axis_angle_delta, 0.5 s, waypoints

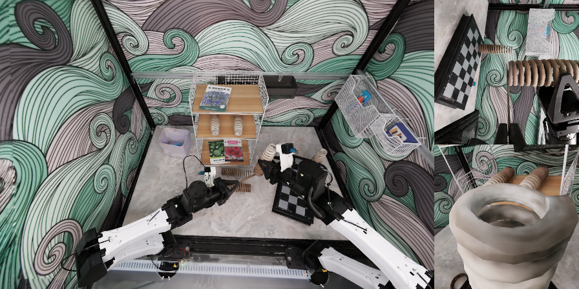R 281 -82 325, 76 60 -26, 56 -80 -21, 47. L 204 25 261, 56 -81 -17, 11 -13 98, 3. Camera -101 60 897, 61 7 -79, 8 -100 -2

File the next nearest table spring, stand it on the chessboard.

right position: 0.1 -0.2 -0.3; rotation: -0.81 0.31 -0.49 1.4; gripper: 2.2
left position: 1.2 -2.1 0.2; rotation: 0.22 0.23 -0.95 1.1; gripper: 0.0
